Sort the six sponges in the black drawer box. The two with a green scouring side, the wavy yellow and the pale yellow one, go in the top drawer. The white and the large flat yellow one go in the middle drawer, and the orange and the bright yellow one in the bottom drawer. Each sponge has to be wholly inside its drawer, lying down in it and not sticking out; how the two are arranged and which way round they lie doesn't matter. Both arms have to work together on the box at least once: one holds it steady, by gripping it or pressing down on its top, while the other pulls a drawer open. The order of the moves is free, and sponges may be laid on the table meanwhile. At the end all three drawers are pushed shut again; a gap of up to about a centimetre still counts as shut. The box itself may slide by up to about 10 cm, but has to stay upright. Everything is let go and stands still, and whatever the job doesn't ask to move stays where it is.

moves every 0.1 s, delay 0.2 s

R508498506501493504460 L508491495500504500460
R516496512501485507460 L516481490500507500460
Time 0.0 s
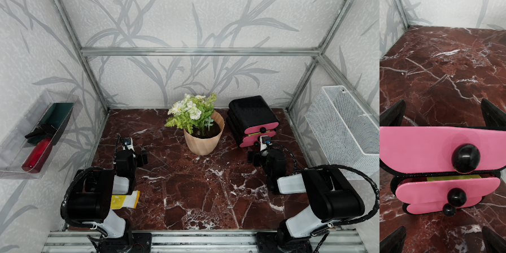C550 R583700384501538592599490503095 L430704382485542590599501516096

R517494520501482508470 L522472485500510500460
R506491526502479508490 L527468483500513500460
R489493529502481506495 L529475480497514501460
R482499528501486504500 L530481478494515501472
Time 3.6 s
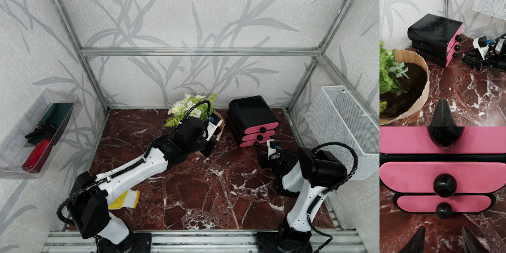C550 R590708388478527594597500523046 L526657367565550557567499425000

L534487529503499497500
L530488527503499497500
L530492527
L531495527
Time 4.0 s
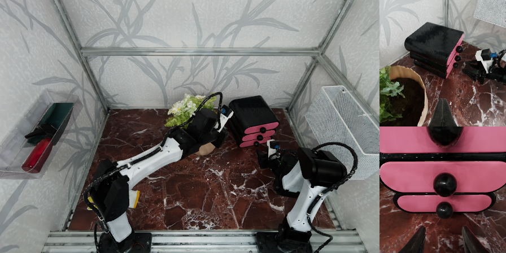C550 R590709388478527594597501523046 L537656376566548558567500425000

L528494524
L529499524
L529504524
L526503521
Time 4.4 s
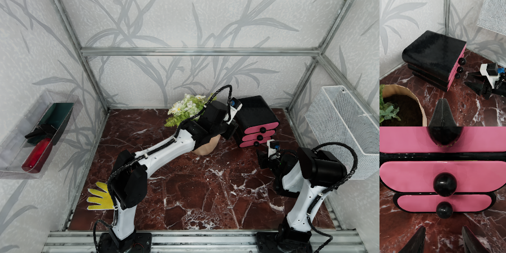C550 R590709388478527594597501523046 L546655385566546559567500426000

L526510521
L526514521
L524510519
L522516518
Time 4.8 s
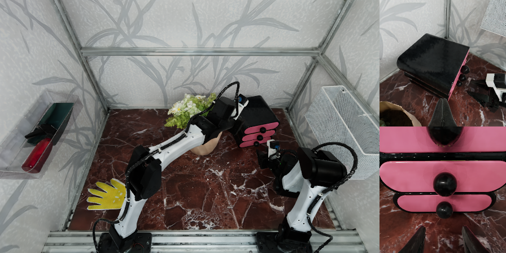C550 R590709388478527594597501523046 L555658393566546559567500426000

L520518515
L520516515
L515513511
L512512508
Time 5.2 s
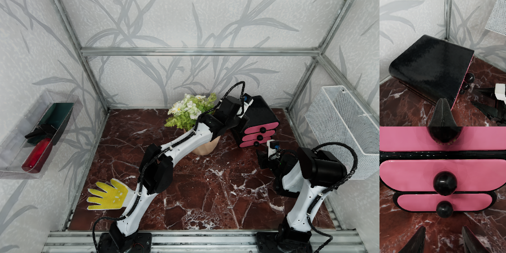C550 R590709387478528593597501523046 L561663399566546559567500426000

L511509507
L512506507
L510507506
L509508505
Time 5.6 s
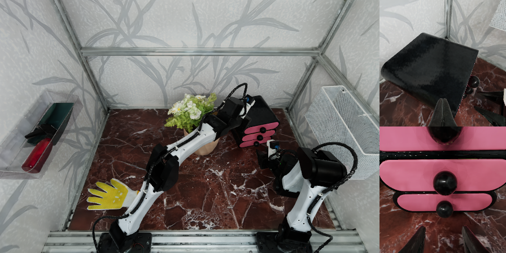C550 R590709387478528593597501523046 L565667402566546559567499426000

L508508504
L509507504
L509508504
L507506503
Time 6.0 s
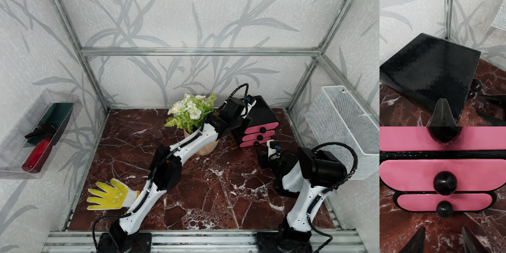C550 R590709387478528593597501523046 L566669404566546559567499426000

L505505502
L504503500
L504501500
L504501500
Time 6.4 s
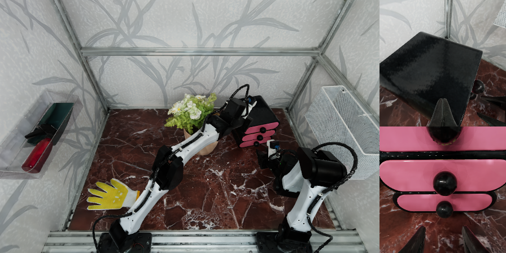C550 R590709388478528593597501523046 L567671405566547559567499426000

L504501500
L503502500
L502502500
hold
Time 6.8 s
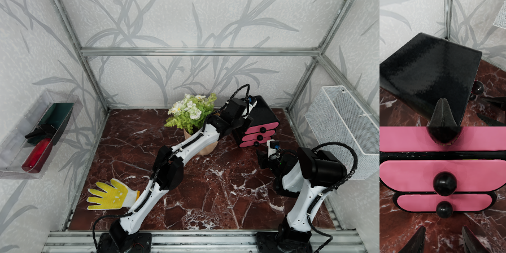C550 R590709388478528593597501523046 L568670405566546559567500426000

hold
hold
hold
hold
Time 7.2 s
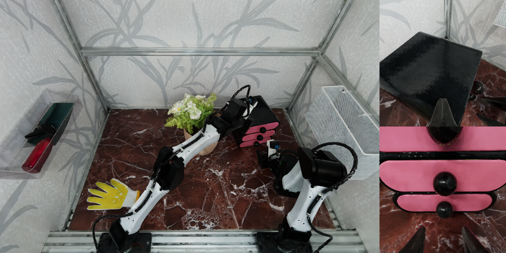C550 R590709388478528593597501523046 L568671405566546559567500426000

R498506510503500500500 L502505502
R497510518505500501500 L504509503
R497510520506500501500 L504511504
R495502519506500501500 L505513504
R495493518507500501500 L505511503
R496492515506500501500 L504505503
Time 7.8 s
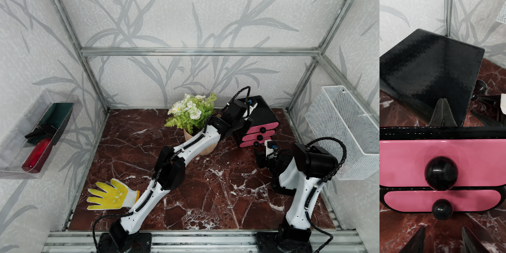C550 R589715392478528593597501523046 L569675405565548559567500426000

R496496511503501501500 L503506502
R497500508 L503508501
R496500508 L502510501
R497502508 L501512500
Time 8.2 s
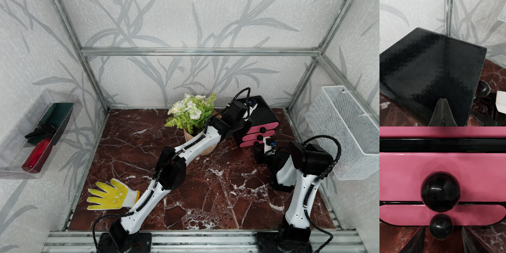C550 R588713397478523595597499523046 L570675406566546560567500426000

R498504504 L501514500
R498505501 L500517499
R498506499 L499518498
R498505499 L498518497497500503500
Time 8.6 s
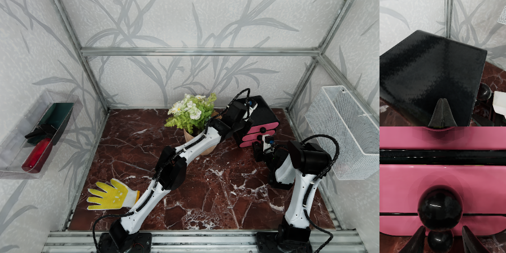C550 R588712400478521595597499523046 L571676407567544561567500426000

R498504499 L497519496496500504500
R499502499 L496519496496500504500
L496519496496500504500
L496519495496500504500
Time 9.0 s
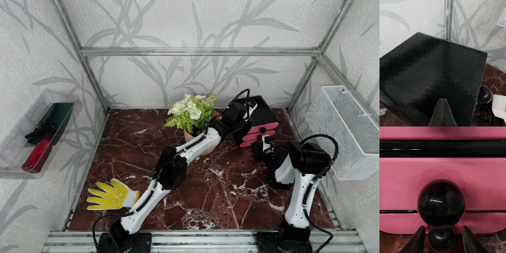C550 R588713400478522595597500523046 L571676407567542561567500426000

L496519495496500505500
L496518495495501505500
L496518495495501505500
L495518495495501505500
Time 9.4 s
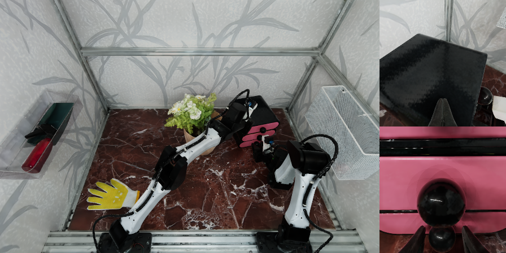C550 R588713399478522595597500522046 L571676407568540562567499426000

L496517495495500505500
L496516497496500505500
L497515498496500504500
L497515497496500504500
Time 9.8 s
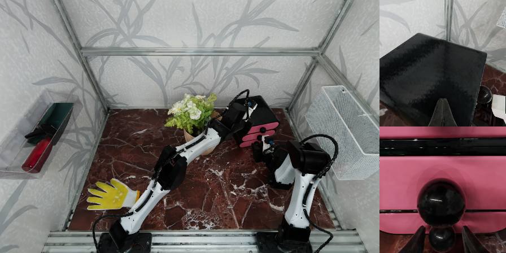C550 R588714399478523595597500522046 L571676407568541562567500426000

L498515498496500504500
L497515498497500504500
L498515498497500504500
L498515499497500503500
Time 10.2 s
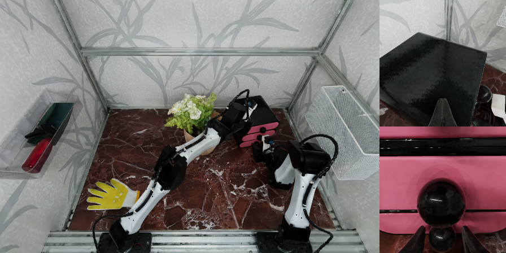C550 R588714399478523595597500522046 L571676407567541561567500426000

L498514499497500503500
L498514499497500503500
L498514499497500503500
L498514499497500503500
L498514499497500503500
R499500500500499500478 L498515499497500503500
R500500500500500500478 L498515499497500503500
R503500486498500499489 L498516499497500503500
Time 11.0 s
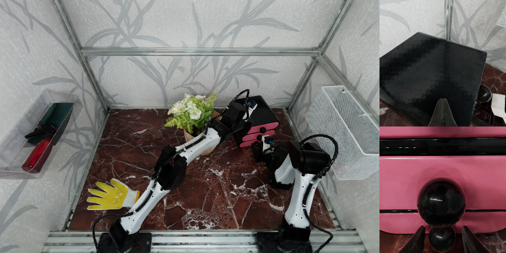C550 R588714399478523595597501522041 L571676407567541561567500426000

R508500473495500498495 L498515499497500503500
R510501460488500497495 L498515499497500503500
R510502456481499495495 L499515499497500503500
R507502468484499496505 L499515499497500503500
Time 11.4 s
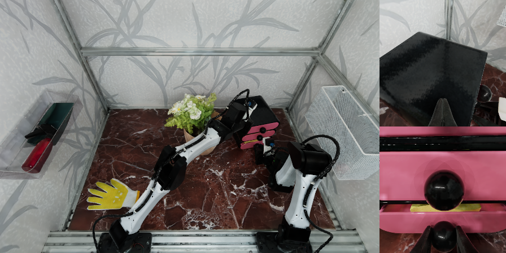C550 R588714394478525594597501522030 L571676407567542561568500426000

R507502468482498495500 L499515499497500503500
R508502465481498494500 L499515499497500503500
R507503469484498495500 L499515499497500503500
R507503466483497495500 L499515499497500503500
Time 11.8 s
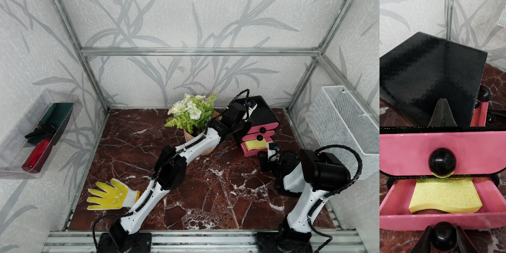C550 R591714383480541589598502521030 L571676407567542561568500426000

R507502468483497495500 L499515499497500503500
R507503467483497495500 L499515499497500503500
R507503469485498495500 L499515499497500503500
R506503473488498495500 L499515499497500503500
